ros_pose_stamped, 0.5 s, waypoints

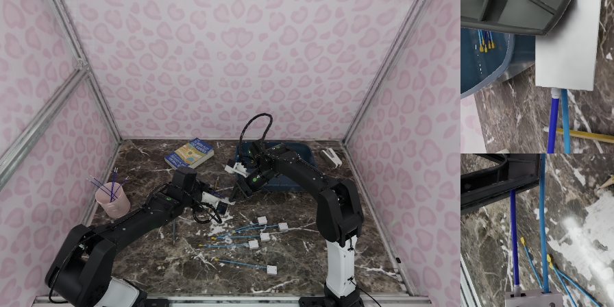R 316 -1 147, -26 69 -68, 57 -46 -68, 25. L 349 77 139, 57 -55 -61, -57 27 -77, 5. Camera -133 39 890, 66 -3 -75, -2 -100 3
right_pose: {position: {x: 0.3161, y: -0.0010, z: 0.1466}, orientation: {x: -0.854, y: -0.331, z: -0.003, w: 0.401}}
right_gripper: {position: 0.0251}
left_pose: {position: {x: 0.3493, y: 0.0774, z: 0.1390}, orientation: {x: -0.433, y: 0.787, z: -0.420, w: 0.129}}
left_gripper: {position: 0.0054}

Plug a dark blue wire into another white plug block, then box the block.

right_pose: {position: {x: 0.3285, y: -0.0052, z: 0.1492}, orientation: {x: -0.847, y: -0.351, z: -0.033, w: 0.398}}
right_gripper: {position: 0.0119}
left_pose: {position: {x: 0.3325, y: 0.0843, z: 0.1549}, orientation: {x: -0.428, y: 0.783, z: -0.440, w: 0.099}}
left_gripper: {position: 0.0204}
